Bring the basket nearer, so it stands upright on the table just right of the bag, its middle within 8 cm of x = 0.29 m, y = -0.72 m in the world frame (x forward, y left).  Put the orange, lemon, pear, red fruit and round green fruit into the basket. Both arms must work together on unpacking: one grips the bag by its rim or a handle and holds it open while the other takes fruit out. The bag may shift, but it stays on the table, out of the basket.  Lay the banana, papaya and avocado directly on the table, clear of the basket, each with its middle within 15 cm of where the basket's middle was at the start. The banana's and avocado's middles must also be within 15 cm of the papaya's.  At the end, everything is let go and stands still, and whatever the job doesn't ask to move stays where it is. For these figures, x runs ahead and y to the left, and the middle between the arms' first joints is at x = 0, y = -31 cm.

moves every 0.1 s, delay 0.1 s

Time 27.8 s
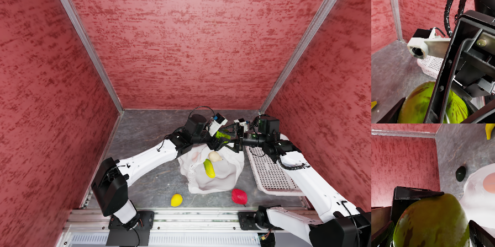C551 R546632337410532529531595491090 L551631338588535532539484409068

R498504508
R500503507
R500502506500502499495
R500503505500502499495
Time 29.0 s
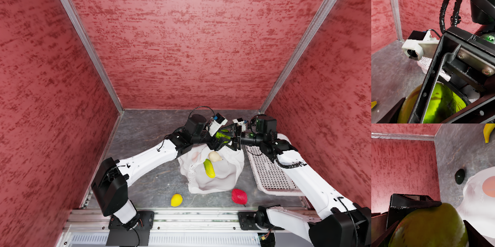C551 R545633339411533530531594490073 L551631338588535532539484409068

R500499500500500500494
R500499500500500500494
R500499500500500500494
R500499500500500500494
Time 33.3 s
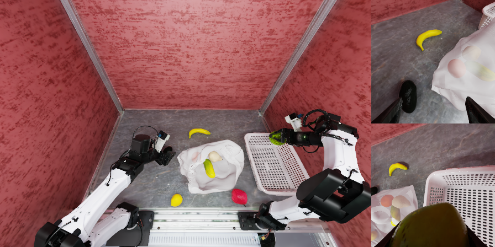C551 R621644345464577552592539507064 L483660335554559560578492438079

R534541504505501480500 L477537506502490506500
R528543504506502479500 L477536506503490506500
R526539505509502478500 L477535507503490506500
R522536506510502477500 L477535508503490506500
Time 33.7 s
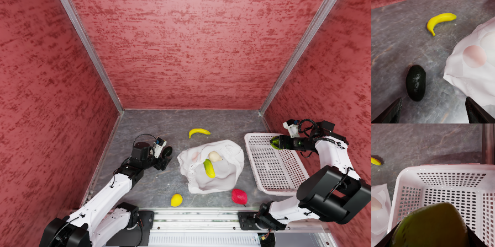C551 R629659346477581554597522507064 L477674335545563563584496445079

R520535508511502477500 L477537508502490506500
R519535511511502477500 L484524508502493505500
R515534513511501478500 L490510508503496503500
R514528515510501483500 L495499508504498502500
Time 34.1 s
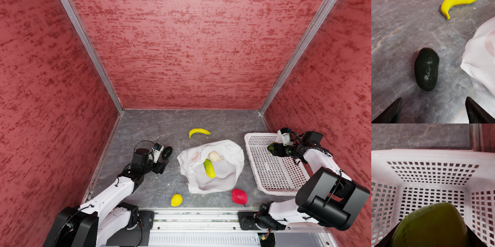C551 R633672346492581558600506506064 L471685334537566566588499452079

R513523515508501488500 L496499506503499501500
R511513512506501492500 L496502503
R506517509504501496500 L496504501
R502519505 L498505500
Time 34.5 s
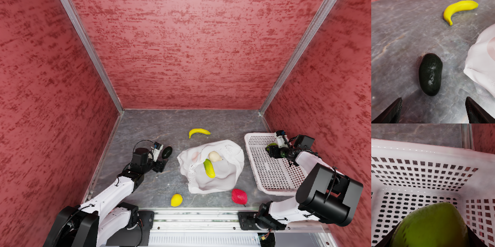C551 R636680350503577563599491506064 L470683337535563569588501453079

R500523504 L499505499
R499519501 L499503499
R499516501
R499513501
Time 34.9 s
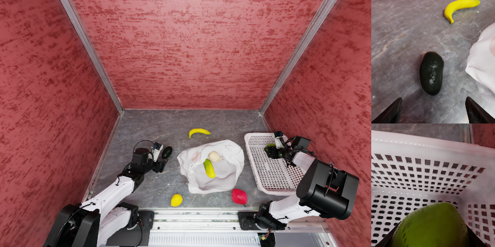C551 R637684352504576565599489506064 L470684337535564569588502453079

R498516500
R497517498
R496518498
R496517498
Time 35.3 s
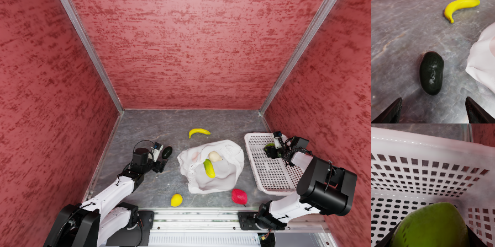C551 R638686353505576565599488506064 L470684337535564569588502453079

R496515498
R497512497
R497509496
R497509495499501502527
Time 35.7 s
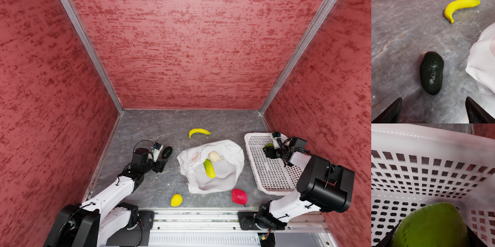C551 R638688354505575565599488506064 L470684337535564569588502453079

R496509495498501502527
R496509494498501502516
R496509494498501502500
R496507495
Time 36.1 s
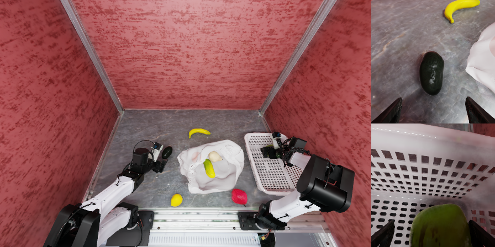C551 R638689354505575565599488506090 L470684337535564569588502453079

R498504497
R499502499
hold
hold
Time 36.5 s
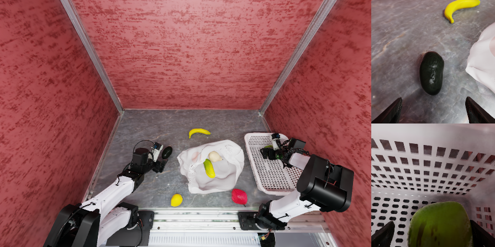C551 R637690353505576565599489505090 L470684337535564569588502453079

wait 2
R499492497 L501503503
R499484495 L502505506
R496469493 L507514517500502500500
R495454494501498499500 L512520528501504500500
R490445502502494497500 L516519535503504500500
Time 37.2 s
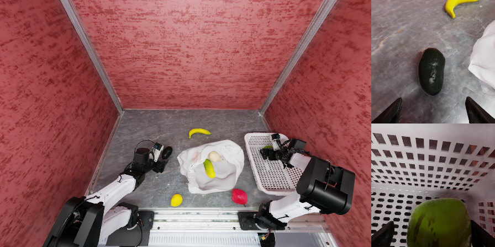C551 R636688351503578563599491505090 L470690337534567565588501453079

R485446508502490497500 L519507541507504498500
R475456512499487497500 L523497545511503497500
R470463514498484497500 L524498544511503497500
R466467517498483496500 L519496532509502497500
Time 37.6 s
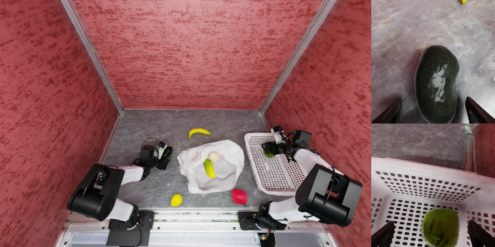C551 R631674355501577564598488513090 L473699345534570563588501452079

R467469520499483496500 L513492521508501498500
R467474522499484496500 L508493511505500498495
R469480523498484496500 L507493509504500498495
R469484523497485495500 L507494507503501498494
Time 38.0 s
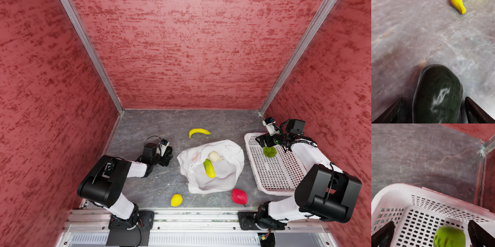C551 R621665362493577564595485529090 L475699350535567566587502451077

R470484524497485495500 L506496507502501498494
R470483524498485494495 L506496506502500499494
R470483524498485494495 L505497505502500499494
R469486523498485494494 L503497503501500499494
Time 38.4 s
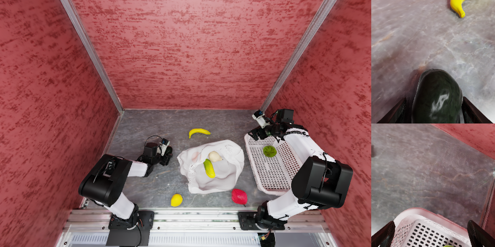C551 R608661372485579560587482546088 L477698351536565567587502451067

R469487523498484495494 L500498502500500500494
R468489523498484495494 L499500501500500500494
R468490522498484495494 L499501500500500500494
R465492520498484495494 L499502498499500500494
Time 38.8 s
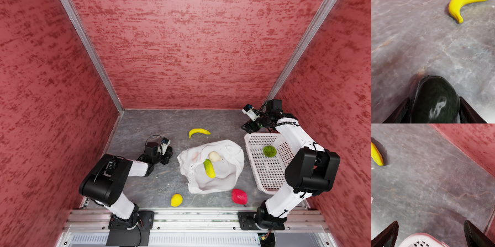C551 R597658382478580556577479560079 L477697352537564568587503450058

R464493519498484495494 L499502498499500500494
R464496517498484494494 L500502498499500500494
R463498516498484494494 L500502498499500500494
R463502513498484494494 L500502498499500500494
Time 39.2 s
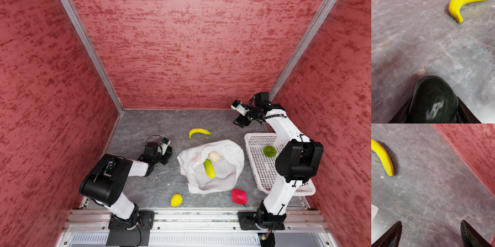C551 R584656390473582551565477572071 L477697352537564568587503450050

R462504511498484495494 L499502498499500500494
R462508508497485495494 L499502498499500500494
R462509506498485495495 L500502498499500500494
R462512504498484494500 L500501498499501500494
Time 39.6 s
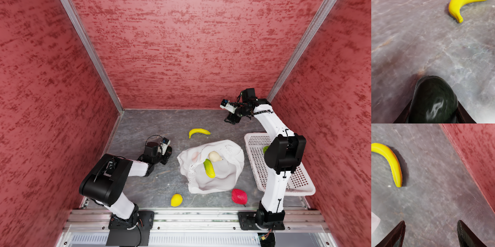C551 R570658395468583545552476582062 L477697352537564568587502450042

R463514502498484494500 L500501498499501500494
R464516500498484494500 L500501498499500500495
R464518497498484495500 L500501498500501500495
R465520494498484495500 L500501498500500500507
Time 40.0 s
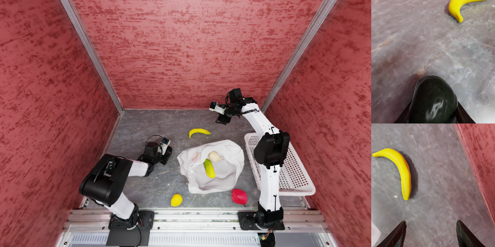C551 R557663397466585539539475589061 L477697352537564567587502450041

R466521493499484495500
R479513494499488496500
R482512495500489496500
R485510496500490497500
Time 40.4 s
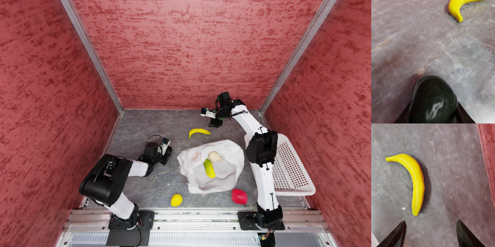C551 R545671395464588531523476594061 L477697352537564567587502450042

R484511496500490497500
R487509496500492498500
R489508495500493498500
R492506495500494498500
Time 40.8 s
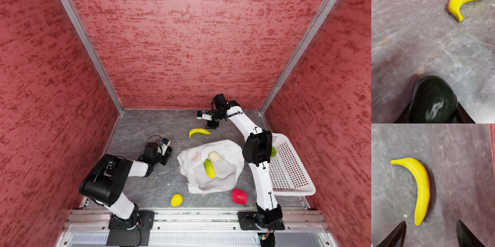C551 R539675394463589528514476596061 L477698352537564567587502450042

R492507496500494498500
R493509496499494498500
R493510497499495498500
R494508498500495498500
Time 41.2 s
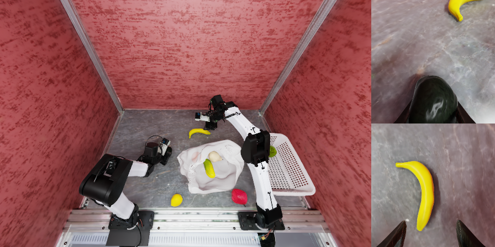C551 R536677392463589526509476597061 L477698352537564567587502450042

R494504498500495499500
R494502498501495499500
R496501499500496499500
R498501499
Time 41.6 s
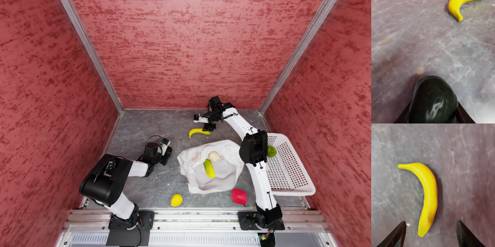C551 R534679392463590524506476597061 L477698352537564567587502450042

hold
hold
hold
hold
